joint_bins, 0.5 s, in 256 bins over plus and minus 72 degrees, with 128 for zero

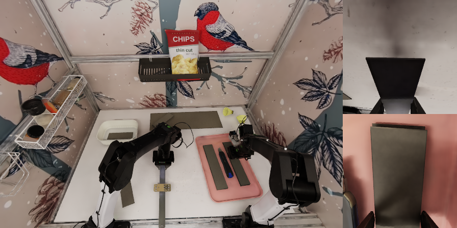R joints -7 97 56 -35 -3 -14, 333 -342 25, 23 2 -97, 11 -99 0, 50. L joints -41 123 100 -82 6 -41, 254 62 64, -26 10 -96, 1 -99 -10, 27. Camera -62 18 811, 68 -1 -73, -2 -100 -1

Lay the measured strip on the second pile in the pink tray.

128 128 128 128 128 128 178 128 128 128 128 128 128 37
